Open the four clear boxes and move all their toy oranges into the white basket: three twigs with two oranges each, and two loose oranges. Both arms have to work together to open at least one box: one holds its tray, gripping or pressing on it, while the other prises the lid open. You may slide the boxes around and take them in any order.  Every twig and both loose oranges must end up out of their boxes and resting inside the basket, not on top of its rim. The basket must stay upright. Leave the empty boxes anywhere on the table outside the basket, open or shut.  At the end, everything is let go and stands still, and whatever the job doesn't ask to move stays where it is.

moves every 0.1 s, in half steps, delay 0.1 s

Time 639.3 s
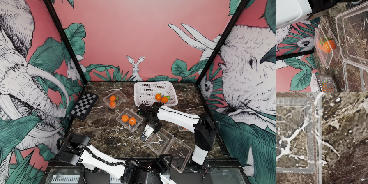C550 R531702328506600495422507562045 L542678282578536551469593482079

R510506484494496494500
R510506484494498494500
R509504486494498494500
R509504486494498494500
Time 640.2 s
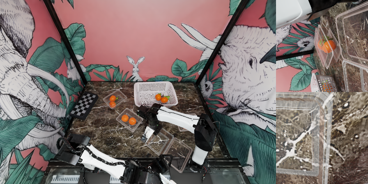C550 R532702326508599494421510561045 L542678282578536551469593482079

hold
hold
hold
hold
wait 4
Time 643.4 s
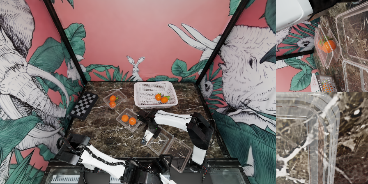C550 R532715325509599493421511561044 L542678282578536551469593482079

R500500500500500500488
R500500500500498500488
R500500500500498500488
R500500500500500500488
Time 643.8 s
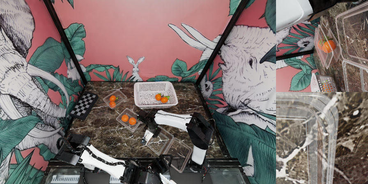C550 R532715325509599493421511561028 L542678282578536551469593482079

R500500500500500500488
R500500500500500500489
R500500500500500500491
R503500499500500500493
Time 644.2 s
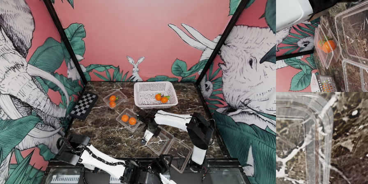C550 R532715325508599493421511561011 L542678282578536551469593482079

R503500499500500500495
R503500499500500500495
R503500499500500500495
R503500499500500500504
hold
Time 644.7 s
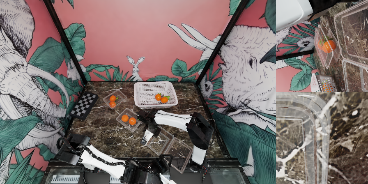C550 R532715325508599493421511561009 L542678282578536551469593482079

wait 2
R501490498
R500482500
R500470500
R502456501
R502442526501510503500
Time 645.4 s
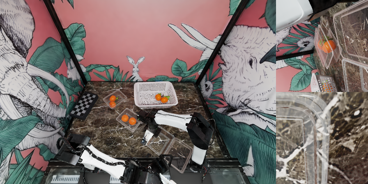C550 R533714325509599492421512561009 L542678282578536551469593482079

R500432555504520506500
R505432578506532508500
R513440585504540506500
R514460558501532503500
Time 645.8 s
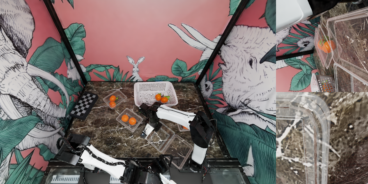C550 R533707334505600494428508569009 L542678282578536551469593482079

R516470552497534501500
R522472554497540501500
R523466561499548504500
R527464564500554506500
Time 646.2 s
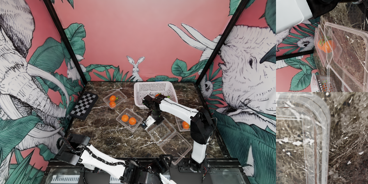C550 R536702343502600494441506581009 L542678282578536551469593482079

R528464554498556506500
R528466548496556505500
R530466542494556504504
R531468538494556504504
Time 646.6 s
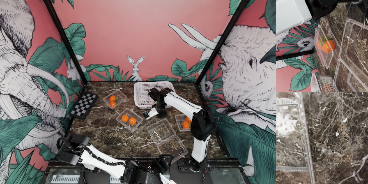C550 R542698352498600494465505594002 L542678282578536551469593482079

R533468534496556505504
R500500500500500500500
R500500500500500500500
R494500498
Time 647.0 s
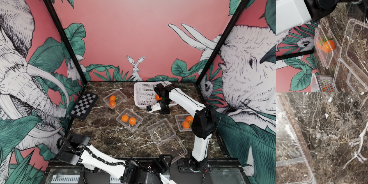C550 R547696355496600493483507598000 L542678282578536551469593482079

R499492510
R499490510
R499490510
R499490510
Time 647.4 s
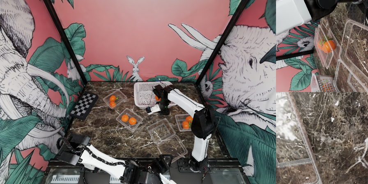C550 R546696354496600492481507598000 L542678282578536551469593482079

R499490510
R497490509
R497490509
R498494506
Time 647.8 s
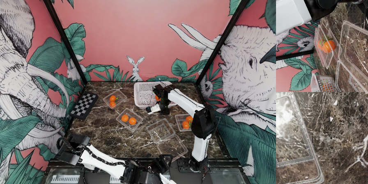C550 R546696354496600492481507598000 L542678282578536551469593482079

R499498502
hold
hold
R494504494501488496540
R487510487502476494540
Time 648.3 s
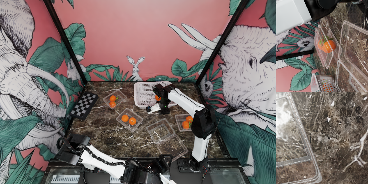C550 R546695355495600493481506598008 L542678282578536551469593482079

R479520480503464492528
R471530475503456491505
R469550474503458491500
R472564478503462491500
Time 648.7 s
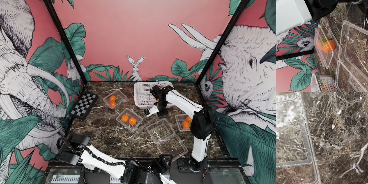C550 R542697352498600494467505594044 L542678282578536551469593482079

R481558487503474492500
R489556496502484494500
R495552502503492497500
R499554502
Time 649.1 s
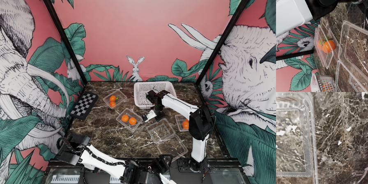C550 R539703350501600494457505590044 L542678282578536551469593482079

R500546500
R500540500499496496500
R501536498499496496500
R504536495498496495500
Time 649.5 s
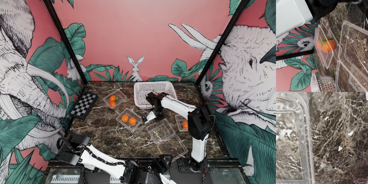C550 R539708350500600495457505590044 L542678282578536551469593482079

R507536492496496494500
R508534490496496494500
R508534488496496494500
R511530487496496494500
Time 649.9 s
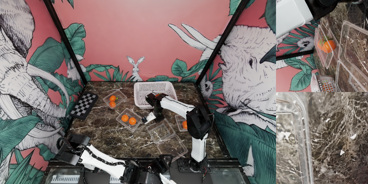C550 R540711350501600494457506590044 L542678282578536551469593482079

R508526490496496494500
R504520493498496495500
R504518493498496495500
R504518493498496495500
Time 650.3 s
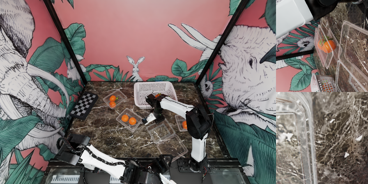C550 R540712349502600493457507590044 L542678282578536551469593482079

R504518493498496495500
R504516495498496495500
R504510495
R501504498
hold
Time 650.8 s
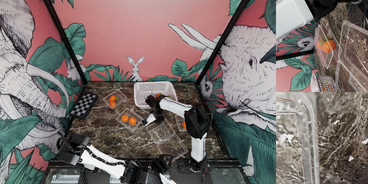C550 R541714348504600491457509590044 L542678282578536551469593482079

hold
R500498500500500500492
R500498500500500500492
R500498500500500500484
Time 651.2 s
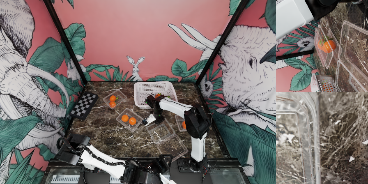C550 R541714348504600492456509589039 L542678282578536551469593482079

R500498500500500500484
R500498500500500500484
R500498500500500500486
R500498500500500500488
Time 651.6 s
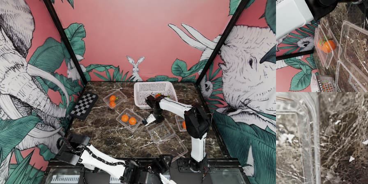C550 R541714348504600492456509589016 L542678282578536551469593482079

R500498500500500500491
R500498500500500500493
R500498500500500500493
R500500500500500500495
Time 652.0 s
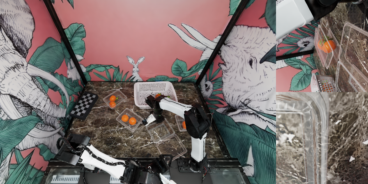C550 R541714348505600492456510589009 L542678282578536551469593482079

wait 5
R497494508
R495488513
R492480529
R493474540
R498466542
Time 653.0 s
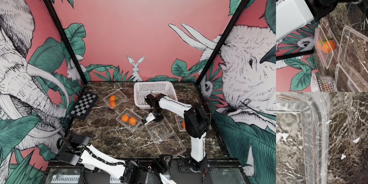C550 R539712351504600493455508589009 L542678282578536551469593482079

R507458541
R517444529
R521434520495500496493
R525426508493500496493
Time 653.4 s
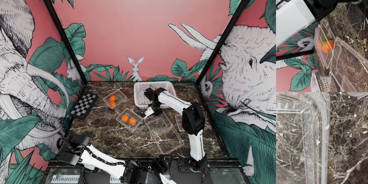C550 R537705359502600495455505589009 L542678282578536551469593482079

R524422504491500495493
R524450498491500495493
R522478491489500494492
R520500484490500492492
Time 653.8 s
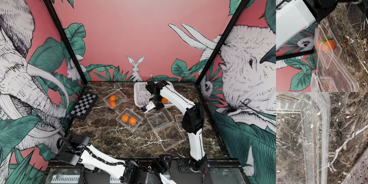C550 R538693362501600496455504589009 L542678282578536551469593482079

R514504490493500496492
R510502497
R509502499
R509502499
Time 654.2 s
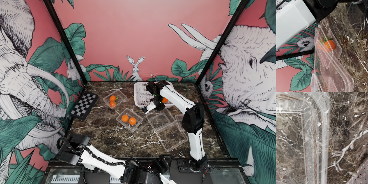C550 R539693361503600493455508589009 L542678282578536551469593482079

R506502500
hold
hold
hold
